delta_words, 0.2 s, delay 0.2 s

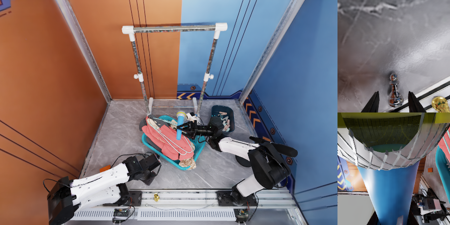R 53 624 408, -100 -2 5, -2 100 1, 28. L -115 823 228, 12 98 16, 84 -1 -55, 40. Camera 878, 0 76 64, 100 0 0

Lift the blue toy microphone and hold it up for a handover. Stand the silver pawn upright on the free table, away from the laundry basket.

R right 0 close 28 L right 2 down 25 ccw 4 close 6
